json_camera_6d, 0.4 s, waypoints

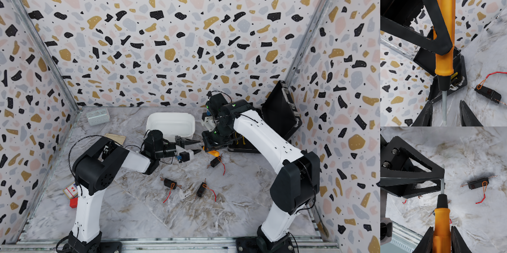R 73 85 795, -28 55 79, 91 -11 40, 20. L 32 84 862, 98 -11 18, 7 98 20, 36. Camera 855, 3 -66 -75
{"right": {"position": [0.073, 0.085, 0.795], "rotation": [-0.310, -0.830, 0.464, 0.908, -0.114, 0.403], "gripper": 0.020}, "left": {"position": [0.032, 0.084, 0.862], "rotation": [0.195, 0.187, -0.963, 0.071, 0.976, 0.204], "gripper": 0.036}}

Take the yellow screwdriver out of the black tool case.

{"right": {"position": [0.073, 0.085, 0.795], "rotation": [-0.310, -0.830, 0.464, 0.908, -0.114, 0.403], "gripper": 0.000}, "left": {"position": [0.034, 0.082, 0.861], "rotation": [0.187, 0.183, -0.965, 0.076, 0.977, 0.199], "gripper": 0.035}}
